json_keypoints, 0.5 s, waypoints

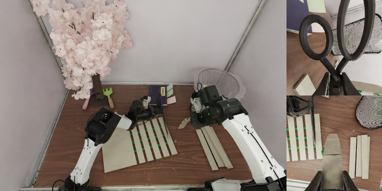R 263 -233 249, 38 7 -92, 20 -98 1, 32. L 444 -101 81, 36 -92 -16, -17 -24 96, 22. Camera -148 24 888, 66 -1 -75, 0 -100 2
{"right": {"points": [216.6, -241.3, 359.5, 257.3, -207.4, 248.6, 267.9, -258.8, 249.3]}, "left": {"points": [400.5, 8.9, 100.3, 440.6, -106.1, 100.9, 447.9, -96.0, 60.4]}}

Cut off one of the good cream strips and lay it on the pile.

{"right": {"points": [233.4, -312.5, 372.0, 273.9, -292.7, 260.3, 278.6, -312.2, 260.4]}, "left": {"points": [407.0, 27.3, 117.3, 462.6, -79.4, 111.3, 466.1, -74.6, 92.2]}}
